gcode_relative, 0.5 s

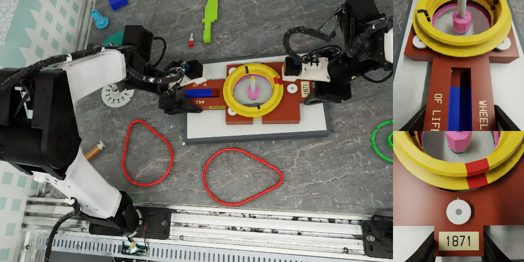R 317 -109 47, -1 51 -86, 100 2 -1, 50. L 313 156 48, 2 -71 -70, -100 -2 -1, 72. Camera -1 3 712, 31 21 -93, 7 -98 -20

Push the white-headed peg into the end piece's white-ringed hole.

T1 G91 G1 X-0.4 Y14.3 Z-0.1 A-0.1 B-0.1 C-0.1 S47.6
T2 G91 G1 X0.0 Y0.0 Z0.0 A0.0 B0.0 C0.0 S31.1
